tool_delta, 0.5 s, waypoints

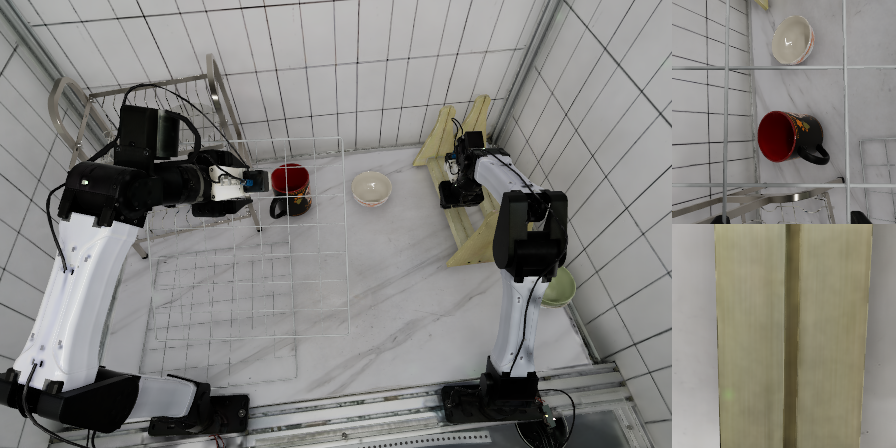R 297 826 605, -3 97 25, 99 0 11, 47. L -176 494 413, 49 67 56, 2 63 -77, 52. Camera 864, -2 83 55, 100 3 0

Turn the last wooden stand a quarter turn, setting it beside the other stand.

R513506516498509501455 L500500500500500500460
